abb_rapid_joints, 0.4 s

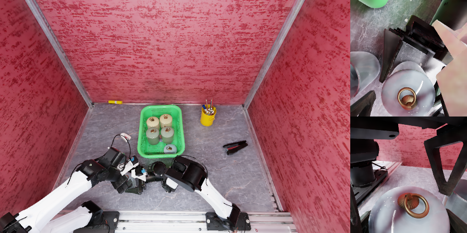R joints 58 138 54 84 -41 -1, 164 182 67, -18 98 -2, 98 19 4, 88. L joints -30 59 41 -55 6 18, 168 187 105, 20 -24 -95, -76 -65 0, 88. Camera -96 -51 923, 62 0 -78, 1 -100 1
T_ROB_R: MoveAbsJ [58.4,138.3,54.4,83.8,-41.5,-1.4], vmax, fine, tool0;
T_ROB_R: g_MoveTo 87.8;
T_ROB_L: MoveAbsJ [-30.0,58.5,40.7,-55.0,6.2,18.1], vmax, fine, tool0;
T_ROB_L: g_MoveTo 87.8;

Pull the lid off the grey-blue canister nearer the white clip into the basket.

T_ROB_R: MoveAbsJ [58.6,140.1,54.6,81.7,-41.0,-1.0], vmax, fine, tool0;
T_ROB_R: g_MoveTo 88.6;
T_ROB_L: MoveAbsJ [-29.8,58.0,40.5,-54.6,6.3,18.5], vmax, fine, tool0;
T_ROB_L: g_MoveTo 88.6;
